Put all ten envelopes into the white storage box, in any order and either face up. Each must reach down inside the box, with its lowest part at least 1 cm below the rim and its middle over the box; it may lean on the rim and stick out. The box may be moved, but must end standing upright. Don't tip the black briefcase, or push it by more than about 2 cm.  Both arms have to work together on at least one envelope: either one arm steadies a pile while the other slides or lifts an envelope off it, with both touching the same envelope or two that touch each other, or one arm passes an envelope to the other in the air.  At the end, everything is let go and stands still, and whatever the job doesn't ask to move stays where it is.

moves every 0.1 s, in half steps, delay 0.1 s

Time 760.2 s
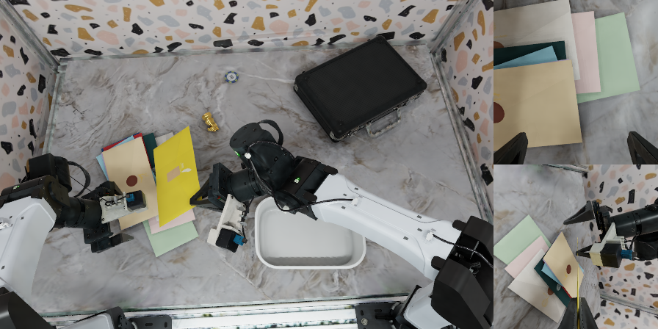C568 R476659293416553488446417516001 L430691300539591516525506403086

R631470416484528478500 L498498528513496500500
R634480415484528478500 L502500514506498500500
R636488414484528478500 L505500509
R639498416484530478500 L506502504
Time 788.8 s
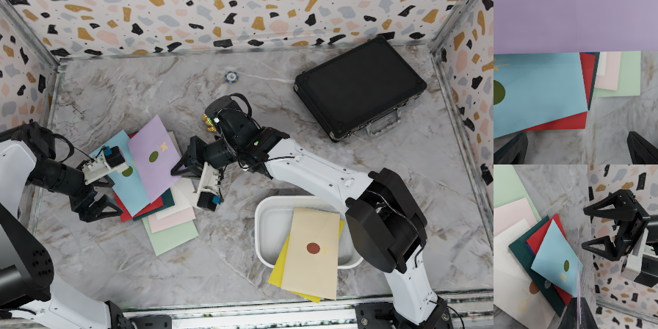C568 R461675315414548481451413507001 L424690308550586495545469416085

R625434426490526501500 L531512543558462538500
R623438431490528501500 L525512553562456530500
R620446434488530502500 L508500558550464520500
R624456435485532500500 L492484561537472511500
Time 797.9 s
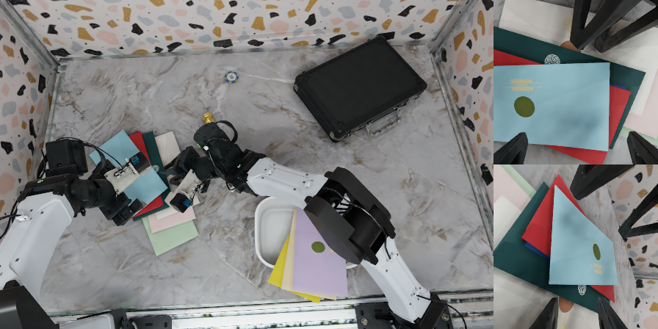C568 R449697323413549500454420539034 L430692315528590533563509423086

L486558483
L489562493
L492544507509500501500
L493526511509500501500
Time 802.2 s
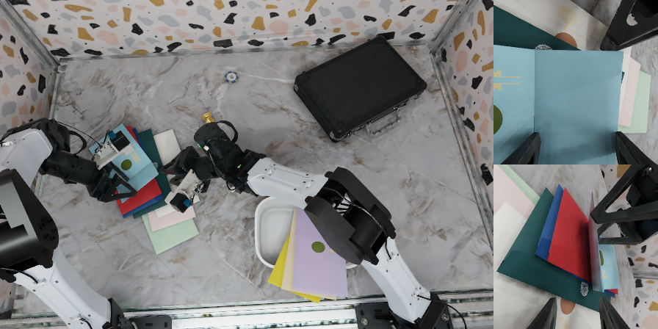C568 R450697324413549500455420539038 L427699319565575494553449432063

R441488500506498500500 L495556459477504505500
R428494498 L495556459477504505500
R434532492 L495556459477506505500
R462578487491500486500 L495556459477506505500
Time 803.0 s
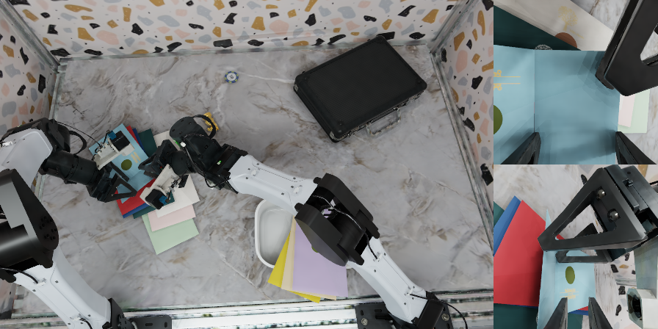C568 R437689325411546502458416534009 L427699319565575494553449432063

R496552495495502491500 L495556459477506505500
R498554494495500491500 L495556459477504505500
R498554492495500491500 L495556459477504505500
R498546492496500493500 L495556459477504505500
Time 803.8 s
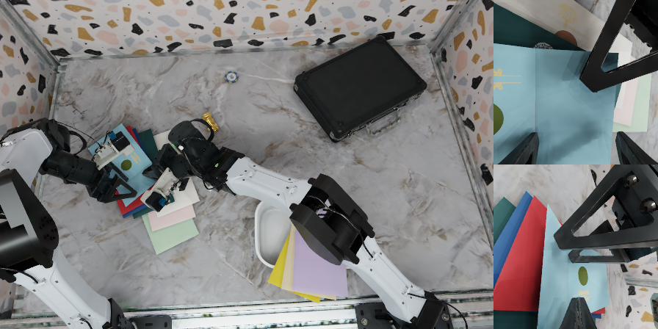C568 R437694324413549502455419536000 L427699318565576493553449432071

R512426498540478500500 L470402478509500503515
R524398503555470501500 L476414472507500502508
R536368507564466505500 L483436474
R562350518551474509500 L497464478
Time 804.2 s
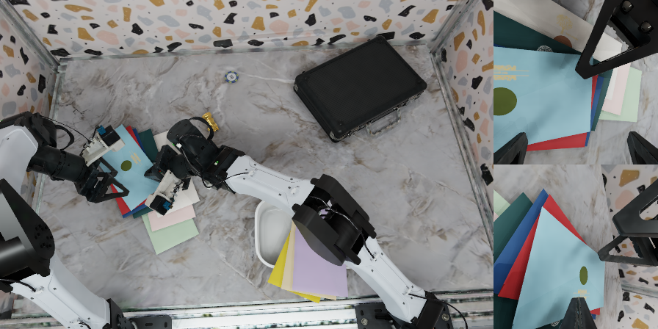C568 R439692323415553500448417521000 L423691318563578497554453430086

R585354523535482510500 L502480480
R595370509513494500500 L505488484516510512500
R589384488497502490500 L509496489534518527500
R581400445485510480500 L510514497551522540500
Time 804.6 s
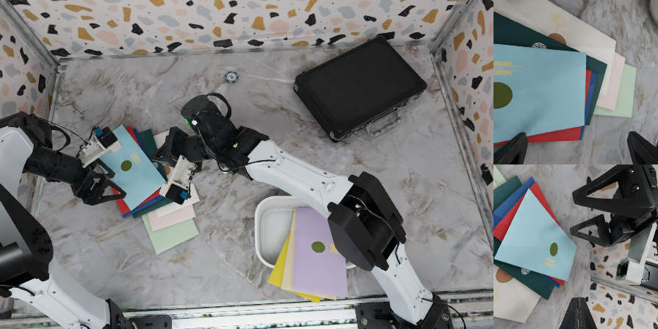C568 R449673327414551504449414505000 L424689316562579497554455429086

R581410413479514473500 L507530515561524547500
R595424392474522466500 L503538528566522550500
R608434384474528464500 L495538537571520551500
R617452387475532462500 L487520544556512537500
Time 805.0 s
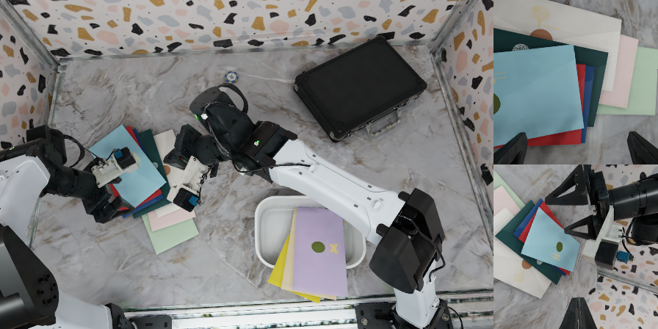C568 R461657313422562505439422518000 L428693311543589512549488413086

R622464396477536461500 L482504548541506525500
R624474403484538463500 L480498548526502515500
R628484407489540466500 L486500530515500508500
R633488409494540468500 L493500519510500505500
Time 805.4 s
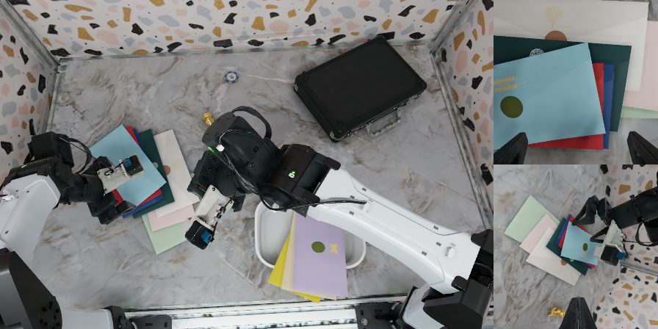C568 R477650296434575510431435533000 L426694315535591524546505411086

R634486415497542472500 L497500516509500503500
R637488422505542477500 L497502511507500502500
R638492426512540484500 L499502504
R642500431517540486500
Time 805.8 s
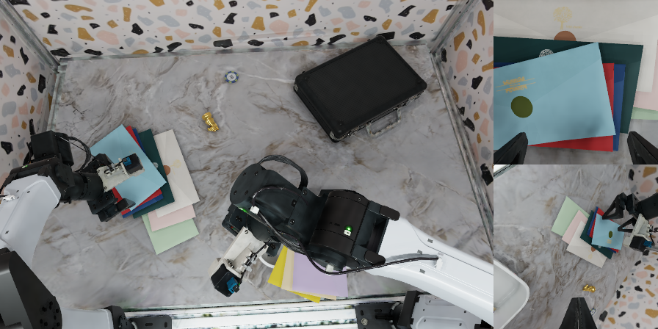C568 R495647280446581521431442544000 L426694317534590527546509412086

R639500436520542489500
R637504443523540499500
R637512450528538508500
R643522454530538516500
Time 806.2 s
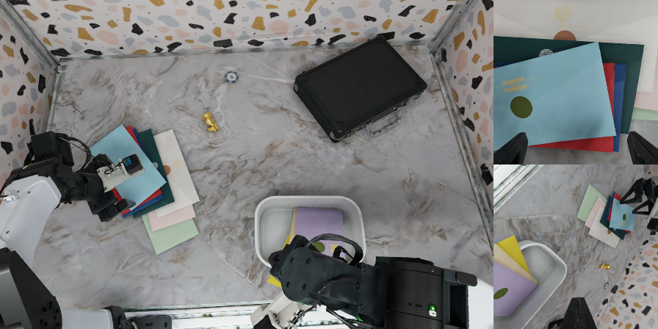C568 R512647267450580533435440546000 L426694317534590527546509412086

R643524456532538521500
R624540473531536526500
R606558491530536528500
R572542521524536524500
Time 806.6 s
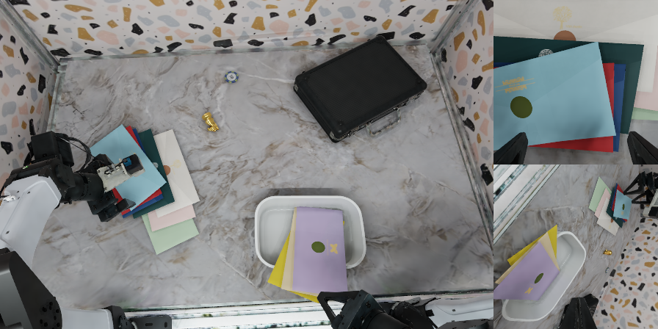C568 R533655252444569546444428541000 L426694317534590527546509412086

R540512533517532520500
R519488540510528518500
R512488530508516512500
R509494522506510506500
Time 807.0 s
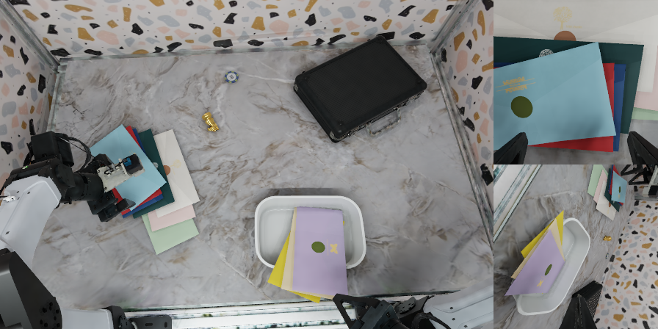C568 R537657253445564554452423542000 L426694317534590527546509412086

R508496518508506504500
R509498514505504503500
R507500510
R504500505
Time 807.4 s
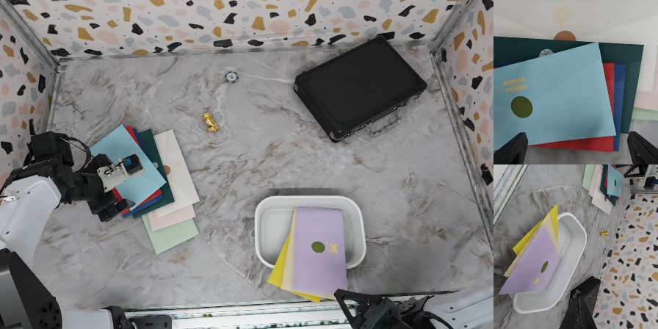C568 R538657255446561558455421542000 L426694317534590527546509412086

hold
hold
hold
hold
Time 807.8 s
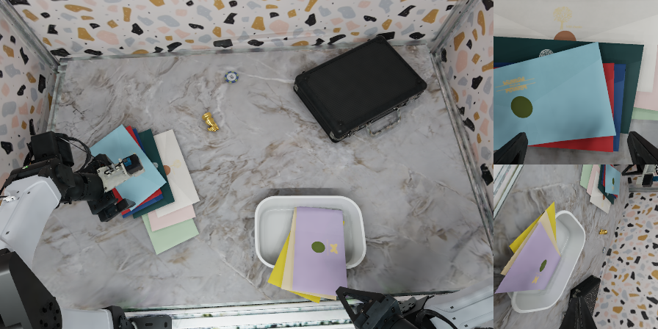C568 R538656256445560558457420542000 L426694317534590527546509412086

hold
R469490516491498490514 L517494507501478502500
R441478532480498483510 L533490512503456503500
R395490546467492483514 L530490514503460503500
R354508536458474488506 L507492517503468501500
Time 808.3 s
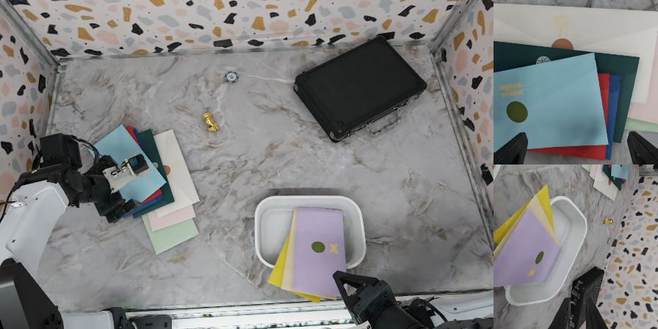C568 R537656263456566561456425549013 L430693316532590529551510415086

R336532532456462495512 L485498519501476502500
R328536528455454504508 L483504512499482503500
R327526530459452517511 L485506507499488503500
R329512536466454530508 L487504506499490503500
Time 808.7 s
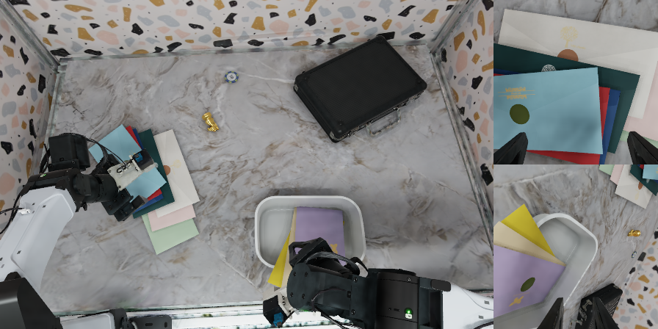C568 R517667276465584542443446562028 L432692318529590533559511420086

R332508546469456535511 L489504504499494503500
R336510551471458534507 L492504502
R338508558479458540500 L496504501
R341508561485458545500 L498504501
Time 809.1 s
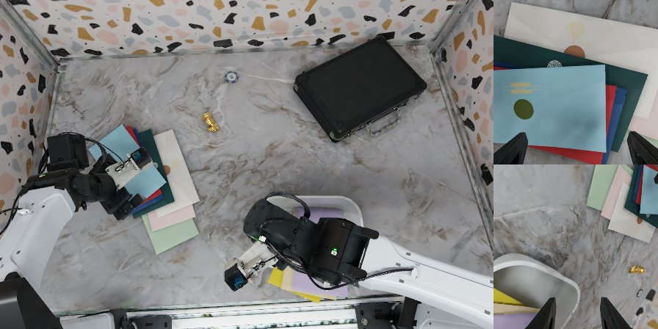C568 R497674288455586524440451563038 L430692318527590534561511422086

R347508566490458547500
R347504572492458549500
R351502579500458552500
R356502582508458556500
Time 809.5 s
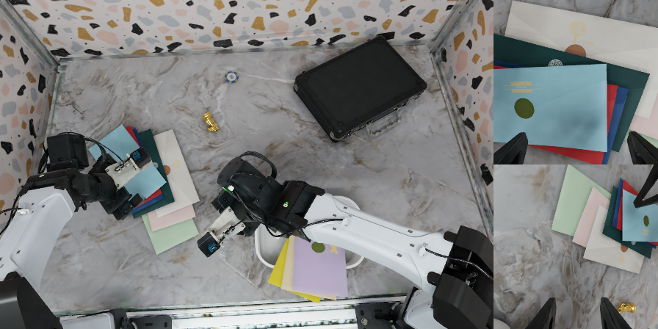C568 R479683302441580513440446558038 L430692318527590534561511422086

R359506589512458557500
R355510599516458558500
R368512593523458558500
R388514578527460557500
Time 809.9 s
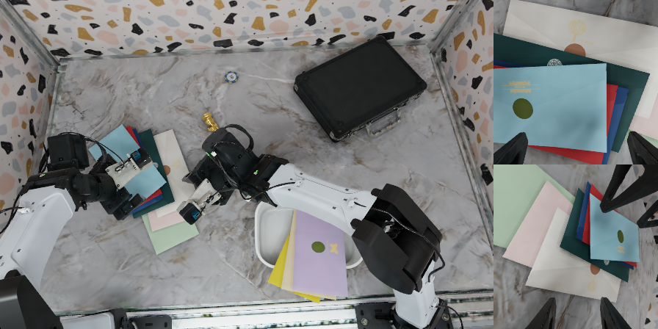C568 R461692320425565508445431547038 L430693318527590534561511422086

R424496537520468544500
R447474511515474533500
R462456493510480526500
R468454491507484523500
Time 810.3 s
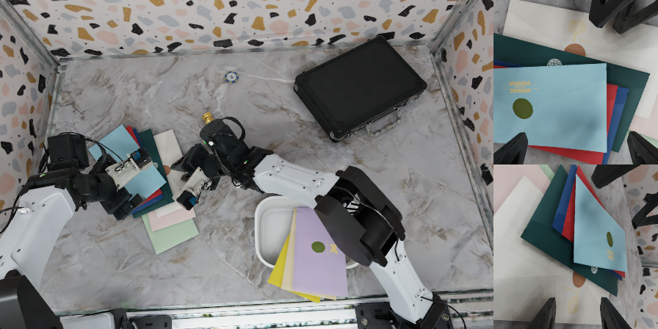C568 R456697326418557505449423538038 L430693318527590534561511422086

R472464490504486518500
R475470489502488514500
R480478492501490510500
R489492493500494506500
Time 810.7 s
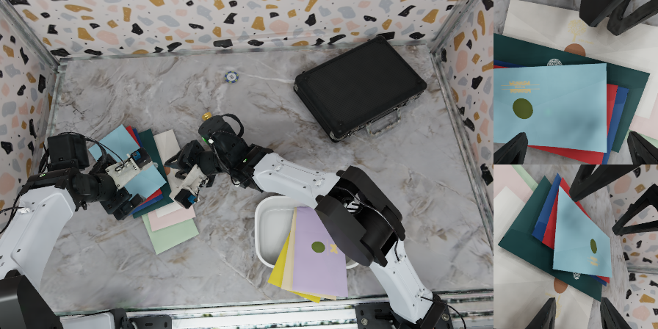C568 R453692326414551504453418534038 L430693318527590534561511422086

R496504495
R501510496
R501512497
R502510499
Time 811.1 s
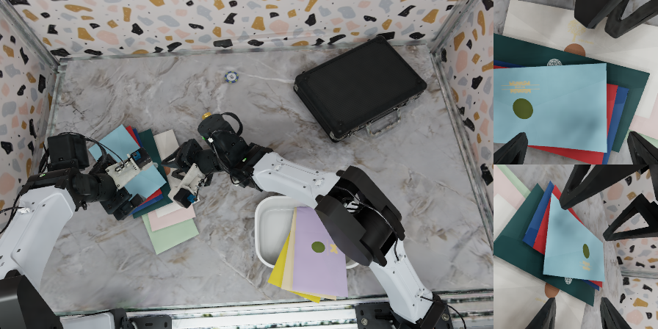C568 R452691326412548502455417533038 L430693318527590534561511422086

R502508499
R503506501
R503504501
R503504501
R502504499
R502504499
hold
R503504501
R503504501
R503504501
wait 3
L490518495
L479536488499498498500
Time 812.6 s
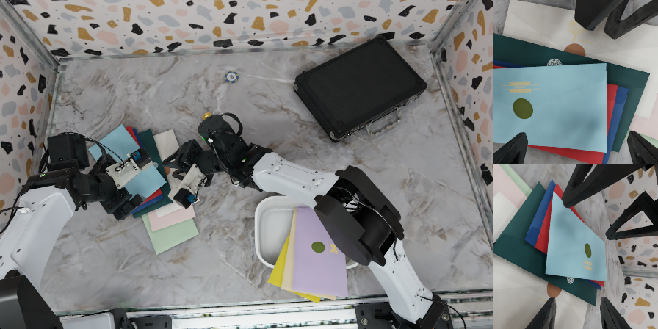C568 R452691326413549502455417533038 L430693318527590534561511422086

L481556487
L492568488
L503552495
L503532501
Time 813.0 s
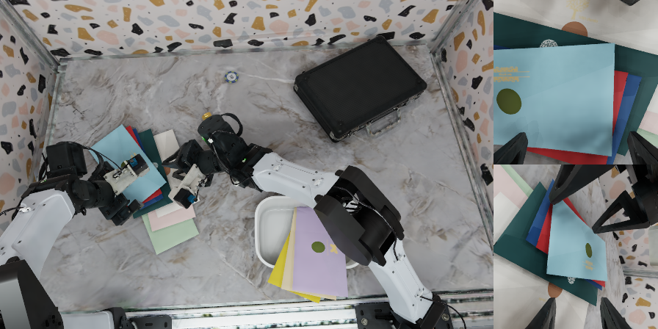C568 R452692326413549502455417534038 L427700316527591532563509422086

L501518504
L502516499
L500520494498500501500
L499522490494500502500
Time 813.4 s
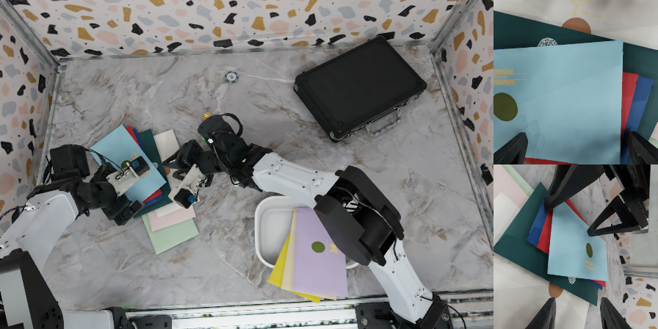C568 R452692326413549502454418534038 L427703317527590534562511422086

L494520496494500500500
L490518501493500498500
L489532487480500496500
L491546471472500497500
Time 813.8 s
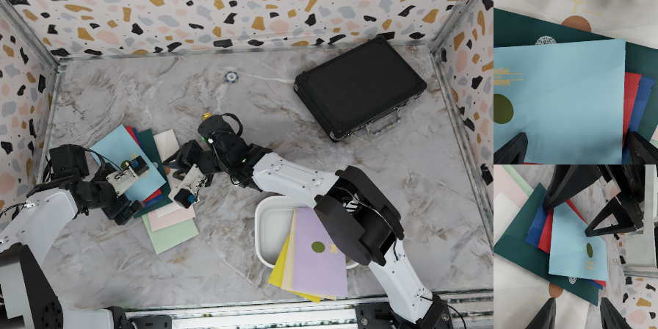C568 R452692326413549502454418534038 L427704317530590532563507422086

L496554455468500498500
L500560441465500501500
L504562434465498503495
L506564429465498503495
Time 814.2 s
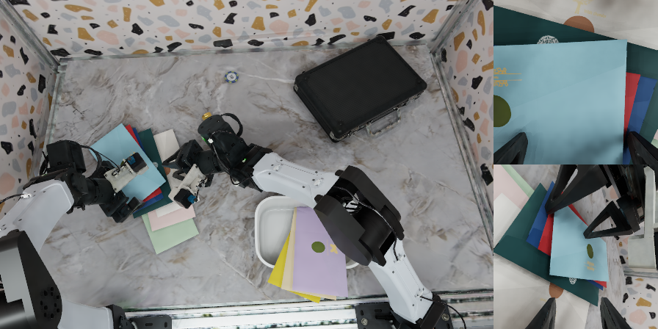C568 R452692326413549502454418534038 L426704318534590529562502422085

L510566421463498501491
L512568414458498501493
L513562416455496498490
L511556417452496494492
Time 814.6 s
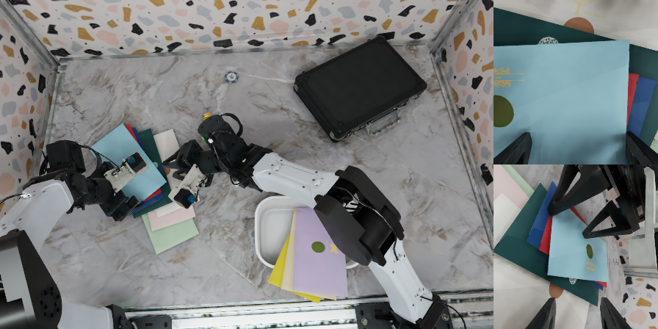C568 R452692326413549502454418534038 L427704318534589529562502421077

L509550424444494489494
L507544431440496484500
L507540437439496480493
L508536439438498478494
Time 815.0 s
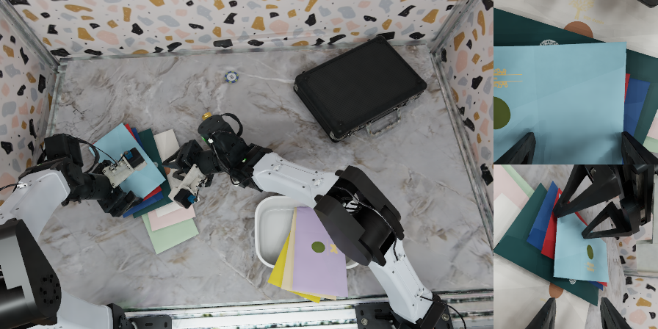C568 R452692326413549502454418534038 L427703319542589520562489422070

L506536446441500479495
L502536453443500478500
L501538456445502480493
L501540458448504481494
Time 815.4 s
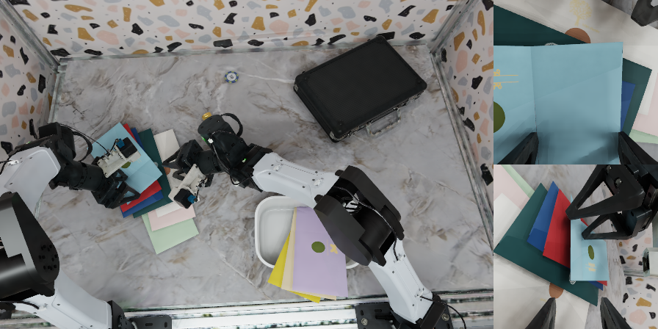C568 R452692326413549502454418534038 L427701320552585508560470426066

L502542461450506480495
L502544466452506480500
L501546464460506488500
L502550461467506496500
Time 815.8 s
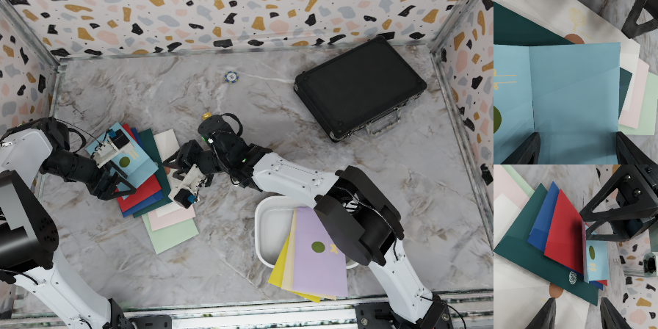C568 R452692326413549502454418534038 L426700321564577496554451432063

L502554460476508504500
L500556462477508505500
L502556461477508507500
L502556461477508507500
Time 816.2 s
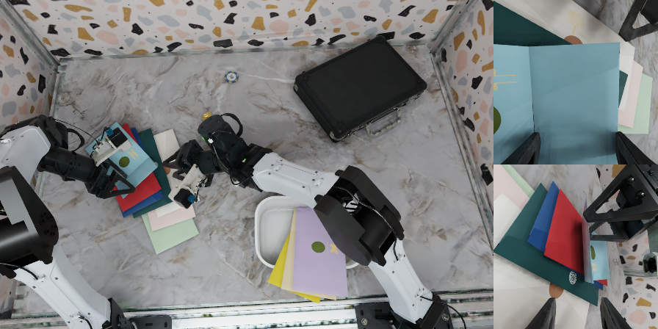C568 R452692326413549502454418534038 L426699321566575495553448433062

L500556462477508507500
L500556462477508507500
R492498502 L500556462477508507500
R487498504 L502556461477508507500
R480494509 L502556461477508507500
R472488511 L502556461477508507500
R457484510 L500556462477508507500
R442486504 L500556462477508507500
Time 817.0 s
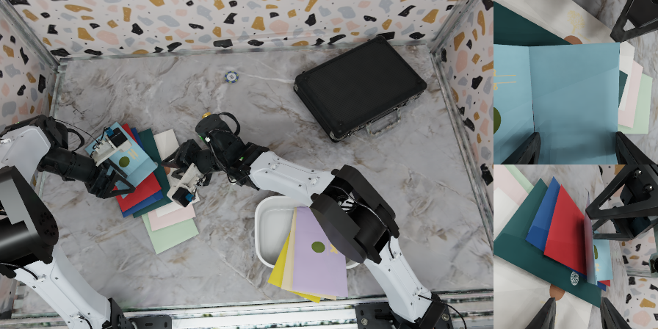C568 R450693327413550502454418534038 L426699321566575495553448433062

R434498498 L500556462477508507500
R435508494 L500556462477508507500
R446512494 L500556462477508507500
R453510498 L500556462477508507500
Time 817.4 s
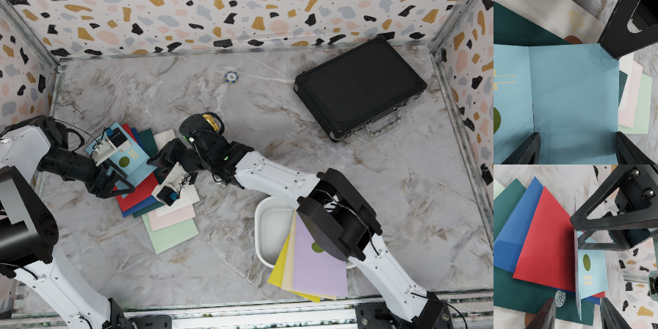C568 R441694327413549501454418533038 L426699321566575495553448433062

R466500500 L500556462477508507500
R475492502 L500556462477508507500
R483486499501500502462 L502556461477508507500
R485484500503500503462 L500556462477508507500
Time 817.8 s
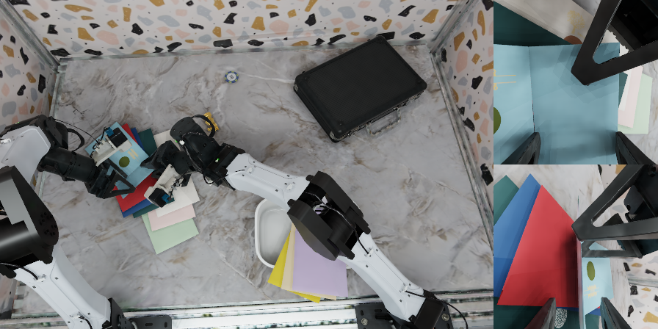C568 R437697328413550501453419534016 L426699321566575495553448433062

R487484498503500503485 L500556462477508507500
R487486498 L502556461477508507500
R487486498 L500556462477508507500
R487486498 L500556462477508507500
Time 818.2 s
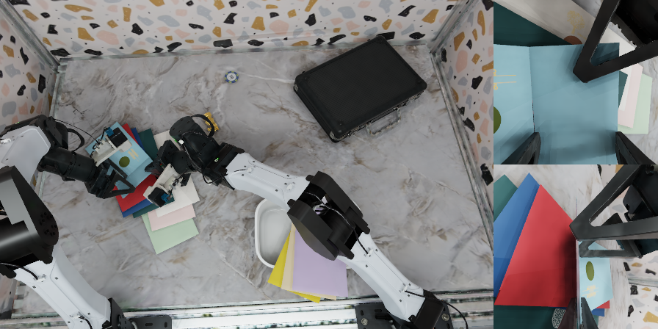C568 R437697328414550501453419535002 L426699321566575495553448433062

R489486497 L500556462477508507500
R489486499 L500556462477508507500
R489486499 L500556462477508507500
R489486499 L500556462477508507500
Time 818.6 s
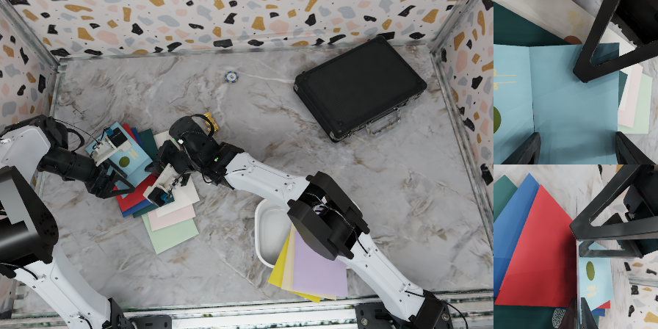C568 R437697328414551501453419535001 L426699321566575495553448433062

R489488499 L502556461477508507500
R491488499 L502556461477508507500
R491488499 L502556461477508507500
R491486499 L504556461477508507500
R491482499 L504556461477508507500
R491478499 L504556461477508507500
R491470499 L502506479489504504511
